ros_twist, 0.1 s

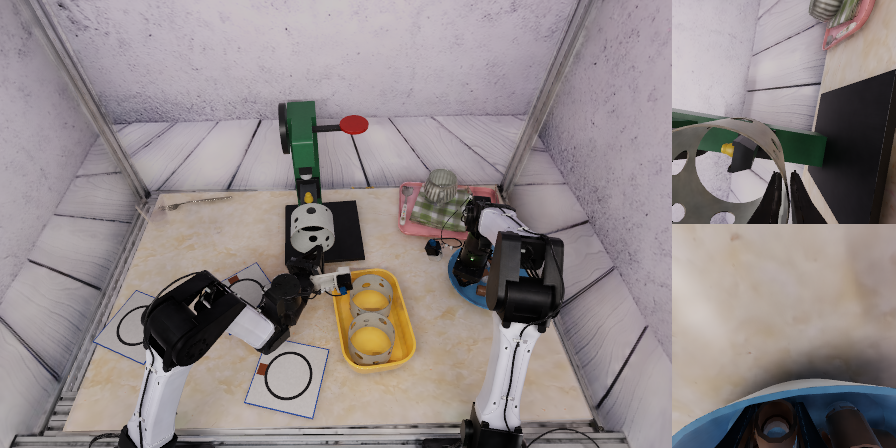R 405 -378 21, 0 -2 -100, 87 -49 1, 27. L 427 -2 122, 93 -37 -1, -8 -18 -98, 5. Camera -133 -49 875, 65 0 -76, -2 -100 -2

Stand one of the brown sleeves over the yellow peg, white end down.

right_twist: {linear: {x: 0.004, y: 0.000, z: 0.000}, angular: {x: 0.00, y: 0.00, z: 0.00}}
right_gripper: {position: 0.011}
left_twist: {linear: {x: 0.075, y: 0.000, z: -0.027}, angular: {x: 0.07, y: 0.01, z: 0.07}}
left_gripper: {position: 0.000}
